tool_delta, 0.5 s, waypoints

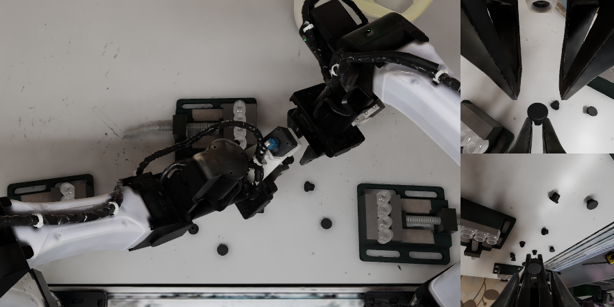R 100 738 266, -34 92 -20, 50 0 -87, 32. L 69 774 250, 72 55 43, 51 1 -86, 10. Camera 878, -1 94 33, 100 1 0

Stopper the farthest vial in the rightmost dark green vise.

R498501499499499500501 L518501499498509501490
